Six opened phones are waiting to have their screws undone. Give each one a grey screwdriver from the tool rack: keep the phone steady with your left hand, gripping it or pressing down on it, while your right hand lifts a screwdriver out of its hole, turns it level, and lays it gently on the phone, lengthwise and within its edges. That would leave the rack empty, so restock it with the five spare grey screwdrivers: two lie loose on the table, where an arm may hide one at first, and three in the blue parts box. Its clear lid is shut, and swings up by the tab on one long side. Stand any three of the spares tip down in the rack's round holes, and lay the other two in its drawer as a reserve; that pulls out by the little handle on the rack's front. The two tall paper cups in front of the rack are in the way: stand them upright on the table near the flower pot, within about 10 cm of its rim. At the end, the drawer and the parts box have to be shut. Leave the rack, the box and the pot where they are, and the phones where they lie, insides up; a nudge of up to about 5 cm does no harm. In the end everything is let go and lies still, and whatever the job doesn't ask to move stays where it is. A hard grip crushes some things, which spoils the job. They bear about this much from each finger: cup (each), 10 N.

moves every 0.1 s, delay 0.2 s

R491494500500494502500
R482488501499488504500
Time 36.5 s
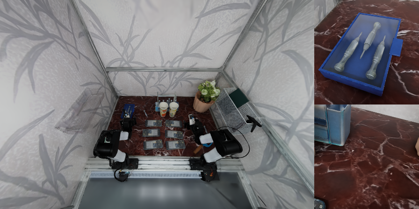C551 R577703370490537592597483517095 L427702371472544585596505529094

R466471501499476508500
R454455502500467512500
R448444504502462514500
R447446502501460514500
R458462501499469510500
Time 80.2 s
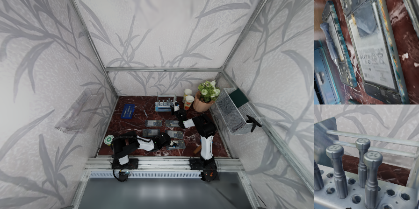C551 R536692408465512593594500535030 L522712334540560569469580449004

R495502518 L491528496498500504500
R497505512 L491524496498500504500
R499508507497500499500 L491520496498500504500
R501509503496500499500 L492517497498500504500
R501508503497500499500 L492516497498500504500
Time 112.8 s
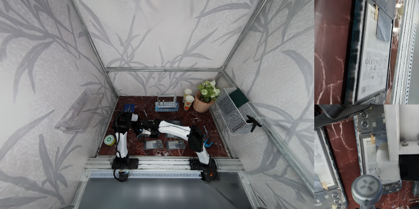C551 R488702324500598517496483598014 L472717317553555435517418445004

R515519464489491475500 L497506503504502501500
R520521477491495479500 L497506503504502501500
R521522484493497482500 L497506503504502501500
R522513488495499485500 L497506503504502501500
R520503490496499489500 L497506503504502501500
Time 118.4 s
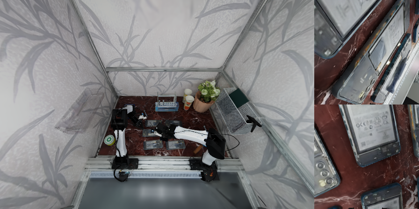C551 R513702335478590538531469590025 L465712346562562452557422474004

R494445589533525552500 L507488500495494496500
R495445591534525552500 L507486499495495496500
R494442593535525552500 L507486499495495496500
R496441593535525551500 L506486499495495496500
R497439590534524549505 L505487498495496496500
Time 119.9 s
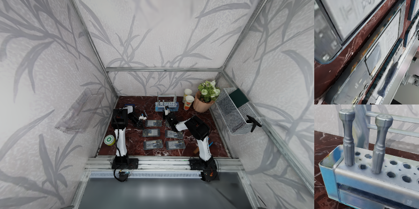C551 R517697396468520593594495533030 L467711346567556452556419483004

R504464511511504509500
R504467510510504509500
R502475506508502507500
R501482502506501505500
R500489501503500503500
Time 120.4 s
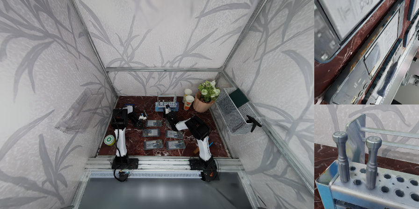C551 R518691398471512595595498530030 L467711346567557453556419482004

R500493500
R500497500
R500497500
R500497500
R499497500
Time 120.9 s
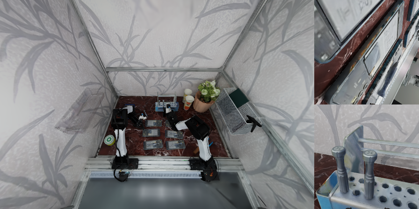C551 R518689399471509595596500529030 L467711346567557453556419481004

R499497499
R499498499
R499498499
R499498499
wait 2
R499502499
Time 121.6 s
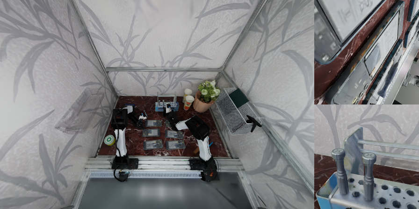C551 R518688399471508595596500529030 L467711347567557453556419481004

R499503500
R499503500
R499502500
hold
hold
hold
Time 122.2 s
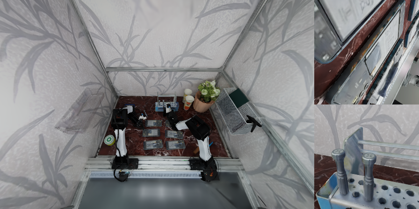C551 R518688399471509595596500529030 L467711346567557453556419481004

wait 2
R497504506 L500507501
R495508513 L500514502
R493514521500500499500 L500519502
R493526527498500497500 L500522500
R496533525496500496500 L500523498
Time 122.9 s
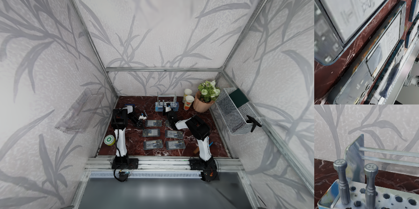C551 R516684402471504596596502529030 L467712347567558454556420480004

R497530521495500495500 L500524497496500500500
R497523517496500496500 L500520497496500500500
R496518516497499497500 L500515498497500500500
R498520511497499497500 L500512497497500500500
R501524506496500496500 L500511497497500500500
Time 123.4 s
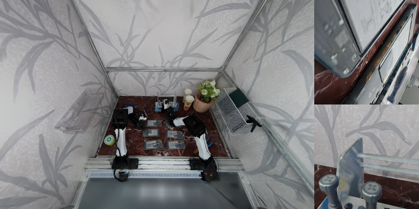C551 R514686411471504596596502529030 L467716347567558454556420479004

R502526502496500496500 L500510497496500500500
R501525501496500496500 L500510497496500500500
R501524501497500497500 L500508498497500500500
R501523501497500497500 L500505499
R501520501497500497495 L499506500
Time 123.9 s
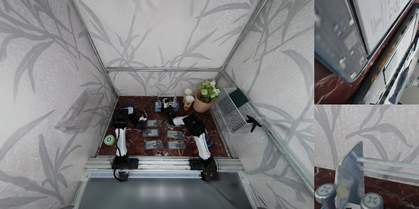C551 R514687412471505596596502529030 L467717346568557453555419481004

R501509501499500498495 L499505500
R501501501500500499490 L498505501
R501498500501500500490 L498505501
R500498500501500500490 L498505501
R500498500501500500491 L498505501
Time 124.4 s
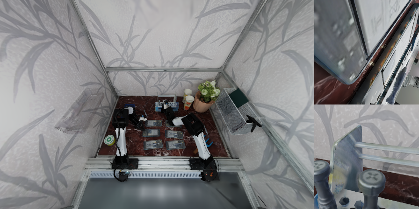C551 R514692412471509595596500529018 L468717346569555453555418483004

R500499500501500500493 L498505501
R500499500500500500494 L498505501
R500499500500500500495 L499505501
R500499500500500500495 L499505501
R500499500500500501505 L499505502
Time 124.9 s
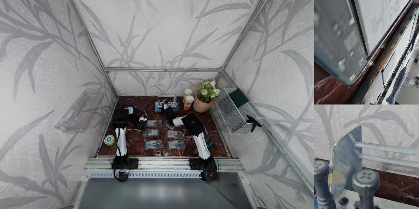C551 R514692412471509595596499529014 L468717346569555453555418483004

L498505501
L498505502
L498505502
L498505502
L499505502
L499505502
L499505501
R500484500 L498505502
R500468500 L498505502
R501451500 L498505502
R501434500 L499505501
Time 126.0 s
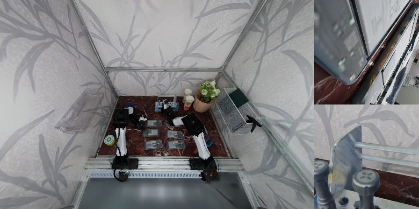C551 R514692412471510595596499529014 L468717346569555453555418484004

R502425494503500502500 L499505501
R504429488504500502500 L498505502
R504459474499498496500 L498505502
R501486463495497491500 L498505502
R485523457486491478500 L499505501
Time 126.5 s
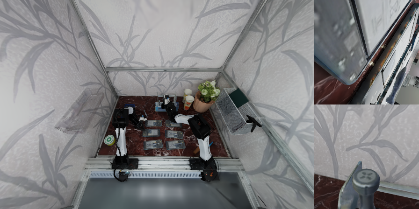C551 R515668411471505596596501529014 L468717346569555453555418484004

R466544456480485468500 L499505502
R451562456474480459500 L498505502
R448572455471477455500 L498505502
R452565453472475454500 L498505502
R460570448471475453500 L499505501
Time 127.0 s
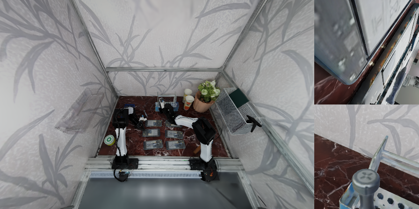C551 R502679396461534586586479547014 L468717346569555453555418484004

R473567438471474451500 L499505501
R483558432472473452500 L498505502
R495548424472471453500 L498505502
R503540420472471453500 L498505502
R513535414473470454500 L499505501
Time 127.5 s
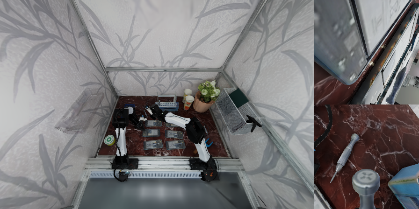C551 R484694379465574557550463578014 L468717346569555453555418484004

R520531410473470454500 L499505501
R523528414475472458500 L499505502
R522523423477475462500 L498505502
R522526440481481468500 L498505502
R521529454484486473500 L498505502
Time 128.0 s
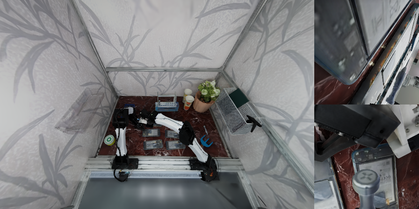C551 R479701352486595528505473596014 L468717346569555453555418484004

R520531468488491478500 L499505501
R517530478491494483500 L499505501
R516520485493496488500 L498505502
R515510488495497491500 L498505502
R513503490496498493500 L498505501
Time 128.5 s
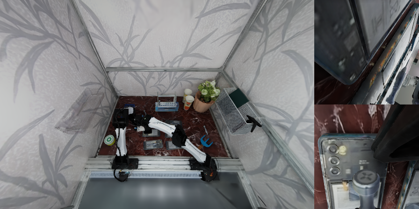C551 R480711343501599517491484598014 L468717346569555453555418484004

R512502490496498493500 L499505501
R513502490496498493500 L499505501
R513503490496498493500 L498505501
R510506491497498494500 L498505502
R506507495498498497500 L498505502
R504512497 L499505501
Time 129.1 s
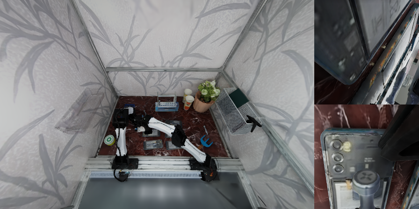C551 R481711342504599515489486598014 L468717346569555453555418484004

R503516497 L499505501
R502514498500500499500 L498505502
R500510499500500500500 L498505502
R498504500 L498505502
R499502499 L499505501
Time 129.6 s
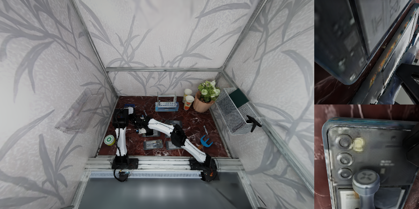C551 R483717341508599513488488599014 L468717346569555453555418484004

L499505501
L498505502
R501502499 L498505502
R501502499 L498505502
L499505502
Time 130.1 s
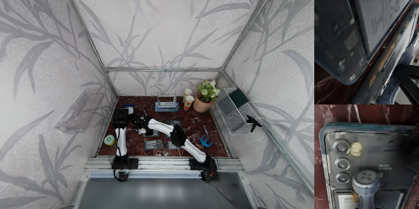C551 R483717341507599513488488599014 L468717346569555453555418484004

L499505502
L498505502
R500499499500500500514 L498505502
R500499499500500500512 L498505502
R500498499500500500508 L499505501
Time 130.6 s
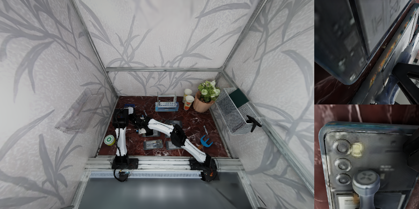C551 R483718341508599513488488599021 L468717346569555453555418484004

R500498499 L499505501
R500498499 L499505501
R500498499 L498505502
R500488499 L498505502
R500477499 L498505502
R499468500 L498505502
R499466501501500501500 L499505502
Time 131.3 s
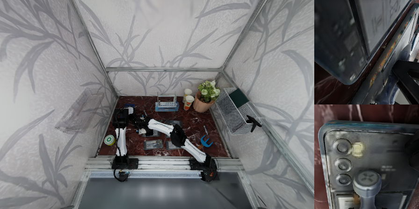C551 R483714341507599513488487598025 L468717346569555453555418484004

R503476501501502501500 L498487504504501501500
R506488501500503500500 L498469507505501502500
R505488505502506504500 L495456510506501504500
R502481510504510510500 L493443512506501505500
R501470517508515518500 L485451526508498511500
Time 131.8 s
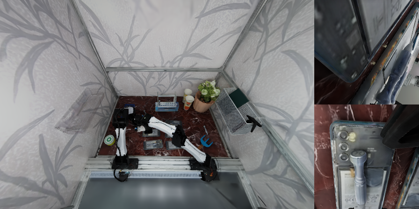C551 R482707341504599514489486598025 L467716348566558452557420481004

R497458525513519526500 L478465539510497516500
R499450534516523532500 L491477545511495520500
R499447539518526535500 L507483543511494522500
R499450544518527537500 L523496529508496518500
R498454548519527537500 L534507520508499514500
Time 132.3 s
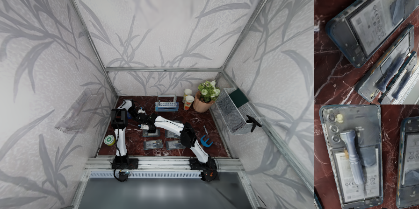C551 R489698344490597523512478597025 L462705364554577466571437469004

R501458558520529539500 L525516508504499508500
R503458566522530541500 L512519504502498504500
R509459578524533545500 L502513501
R512456586526535548500 L498505502
R516460592527536549505 L499498503
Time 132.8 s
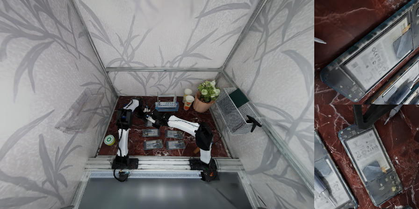C551 R496691359467583546552475582025 L472712367543585468577448464004

R519462595528536548505 L500494503
R518467587526531542500 L500494502
R517476578523527536500 L500493501
R513488557516520525500 L500493501
R511494540512515517500 L500493501
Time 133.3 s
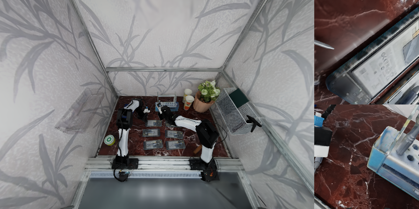C551 R506689388462552577587491549030 L472713367542585469578448465004

R506489526509510512500 L501493501
R503486518508507509500 L502493501
R503486515507505507500 L502493500
R504488514506505505500 L502493501
R505490513506505505500 L502494501
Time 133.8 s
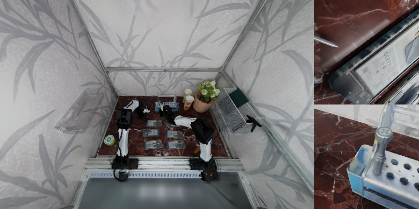C551 R508690395464544582591498541030 L471713367543585469578448466004

R505491513505505504500 L501495501
R504492511505504504500 L501496500
R502493508504503503500 L500498500
R500493505503501502500
R499495502
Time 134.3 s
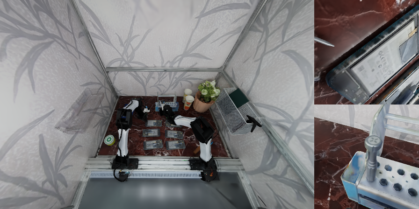C551 R509689398466540585593500537030 L472711368544585470578448465004

R499497501
R499498500
hold
hold
R498502505 L500508501
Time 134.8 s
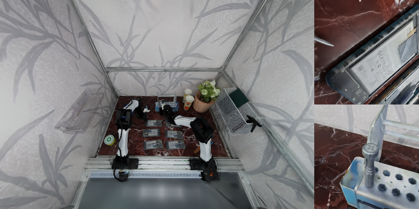C551 R509688398466538586593500537030 L472711368544585470578448465004

R496504509 L500515502501501500500
R493508517 L500519502
R492513522 L500522501
R492513521 L500523501500500500500
R492511516498498498500 L500523501499500500500
R492508512498498498500 L500520501
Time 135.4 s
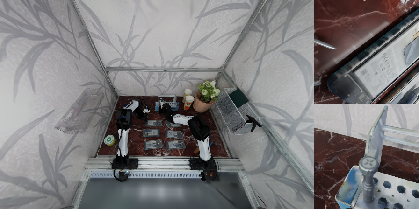C551 R507690406467537587594501535030 L472714367544585471578448465004

R491506512498497498500 L500517501
R493506510498497498500 L500517500
R495508509497498497500 L500516499
R497510503497498497500 L500516499
R497509500497497497500 L500514499
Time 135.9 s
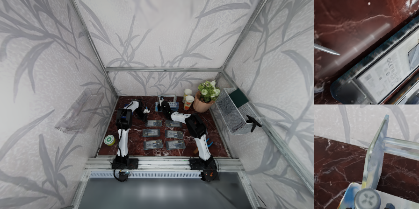C551 R504689413467535588594502535030 L472716368544585471578448465004

R498510497497497497500 L500510499
R498510497497497497500 L500505499
R498510497497498497500 L500505499
R498510497497498497500 L499505499
R499508497497498497495 L499505499
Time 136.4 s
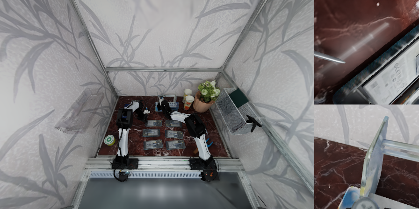C551 R504689413467535587594501535030 L472717368545584470577447466004

R499505498498498498495 L499505499
R499501499499499499490 L499505499
R499499500500500500490 L499505499
R500498500501500500490 L499505499
R500499500501500500492 L499505499
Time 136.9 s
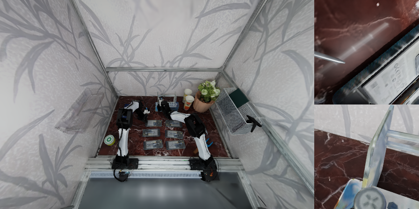C551 R504692412466539586593500537018 L472717368545584470577447466004

R500500500500500500493 L499505499
R500499500500500500495 L499505499
R500499500500500501495 L499505499
R500499500500500500505 L499505499
L499505499
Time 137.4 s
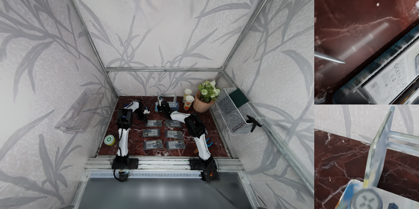C551 R504692412466539586593500537014 L472717368545584470577447466004

L499505499
L499505499
L499505499
L499505499
L499505499
L499505499
R501484499 L499505499
R502469498 L499505499
R502452498 L499505499
R503435498 L499505499
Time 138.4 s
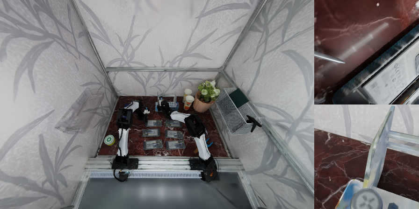C551 R504692412466540585593499537014 L472717368545584470577447466004

R503424495504500503500 L499505499
R504422492505501505500 L499505499
R509444480502502506500 L499505499
R511466471498503506500 L499505499
R508494465486507511500 L499505499
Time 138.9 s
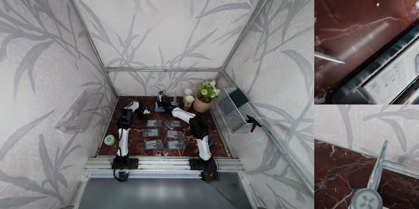C551 R504672411466538586593500537014 L472717368545584470577447466004

R504514464475510515500 L499505499
R493535467464514519500 L499505499
R488549469457516521500 L499505499
R483544474457518524500 L499505499
R484549474455519523500 L499505499
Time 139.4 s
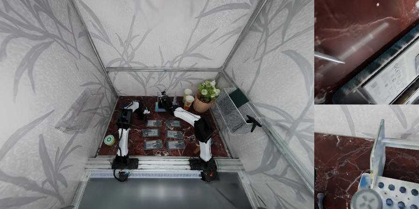C551 R505675402467555577594524523014 L472717368545584470577447466004

R487550469454520520500 L499505499
R488543467454521519500 L499505499
R490537463455524517500 L499505499
R492533461455526515500 L499505499
R496532458454529512500 L499505499
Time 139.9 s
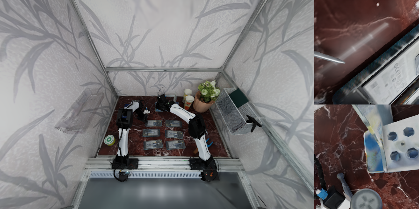C551 R498688395464578551584551482014 L472717368545584470577447466004

R497531455453531509500 L499505499
R500529452453532506500 L499505499
R502527449452533504500 L499505499
R503524448453532502500 L499505499
R502521450454532501500 L499505499
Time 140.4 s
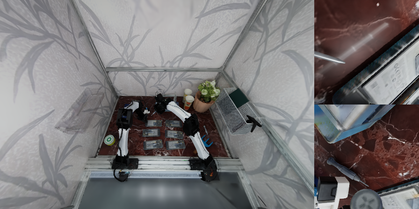C551 R496696385463590521561541432014 L472717368545584470577447466004

R502521454457529500500 L499505499
R502522458460527499500 L499505499
R504526464466521497500 L499505499
R503528470472516496500 L499505499
R504528478479510495500 L499505499
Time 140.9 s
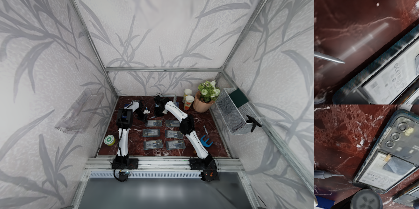C551 R494703373461592491531504405014 L472717368545584470577447466004

R504527484485506495500 L499505499
R505518487489503495500 L499505499
R506511488492502496500 L499505499
R506505489493502497500 L499505499
R506503489494502497500 L499505499
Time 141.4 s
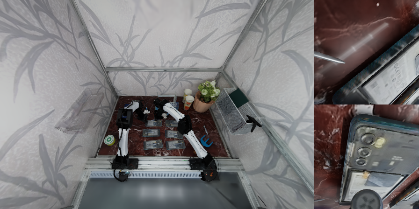C551 R493710371462591483526493404014 L472717368545584470577447466004

R506503489494502497500 L499505499
R506503490494501497500 L499505499
R504499493497501499500 L499505499
R501497497500501500500 L499505499
R500504499 L499505499
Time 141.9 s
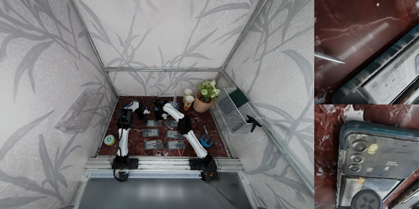C551 R494713368464591479525488404014 L472717368545584470577447466004

R498503503502500502500 L499505499
R497501503503500502500 L499505499
R497500503502500502500 L499505499
R499499502 L499505499
R499497502 L499505499
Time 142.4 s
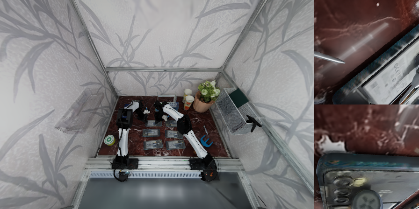C551 R495718367465591477524486404014 L472717368545584470577447466004

R499497501 L499505499
R499497501 L499505499
R499497501 L499505499
R500497501 L499505499
R500497501 L499505499
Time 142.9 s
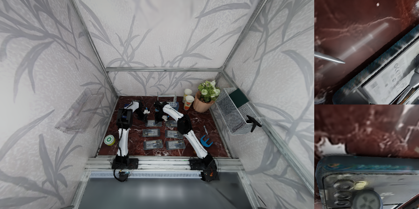C551 R495718367464591478524486404014 L472717368545584470577447466004

R500497501 L499505499
R500497501 L499505499
R500497501 L499505499
R500497501 L499505499
R500497501 L499505499
R499497501 L499505499
R499497501 L499505499
R499497501 L499505499
R500497501 L499505499
R499497501 L499505499
R499497501 L499505499
R499497501 L499505499
